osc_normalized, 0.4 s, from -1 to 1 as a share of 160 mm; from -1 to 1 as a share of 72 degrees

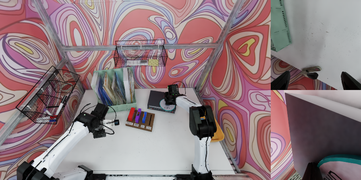R 561 -228 78, 66 8 -75, -75 1 -66, 0. L 258 246 163, 37 14 -92, -91 -15 -38, 85. Camera -89 3 843, 70 3 -71, 1 -100 -3

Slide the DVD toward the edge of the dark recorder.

[-0.033, 0.000, 0.005, 0.000, 0.000, 0.000, 1.00, 0.000, 0.000, 0.000, 0.000, 0.000, 0.000, -0.91]
